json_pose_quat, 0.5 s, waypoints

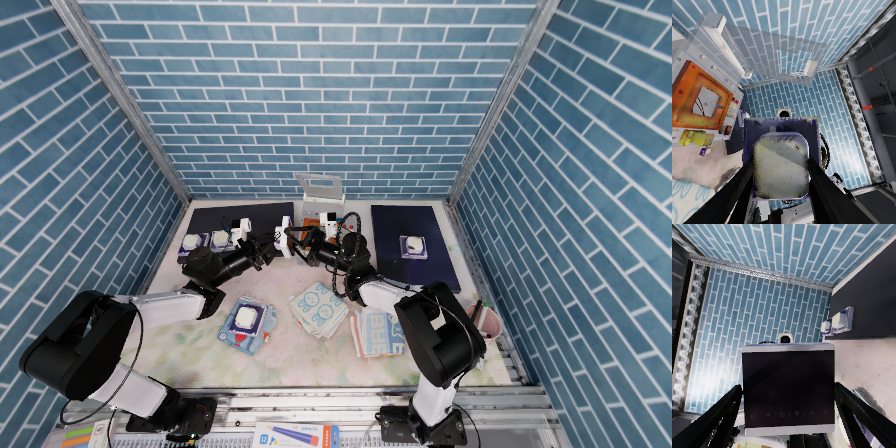R 378 35 244, 36 93 7, 22 -1 -98, 93. L 376 75 240, 57 -82 12, -21 0 98, 50. Camera -30 -91 800, 64 1 -77, 3 -100 1
{"right": {"position": [0.378, 0.035, 0.244], "rotation": [0.700, -0.680, 0.056, -0.209], "gripper": 0.093}, "left": {"position": [0.376, 0.075, 0.240], "rotation": [0.692, 0.648, 0.141, 0.286], "gripper": 0.050}}

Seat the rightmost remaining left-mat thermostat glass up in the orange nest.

{"right": {"position": [0.376, 0.039, 0.244], "rotation": [0.700, -0.680, 0.057, -0.210], "gripper": 0.094}, "left": {"rotation": [0.692, 0.648, 0.141, 0.287], "gripper": 0.008}}
